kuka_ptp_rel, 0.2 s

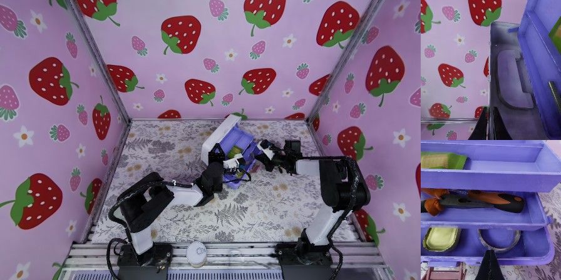R joints 2 104 49 10 -44 -36, 408 -180 83, 50 70 -51, 82 -57 3, 0. L joints -52 103 47 57 -49 92, 373 22 223, 100 -7 1, 1 1 -100, 7. Camera -124 53 877, 63 0 -78, -1 -100 0

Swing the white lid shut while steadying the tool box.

R: PTP_REL {A1 0.01, A2 -0.12, A3 0.00, A4 -0.09, A5 -0.11, A6 0.08}
L: PTP_REL {A1 -0.09, A2 0.12, A3 0.17, A4 -0.06, A5 -0.13, A6 -0.04}
L: GRIP(0.0)
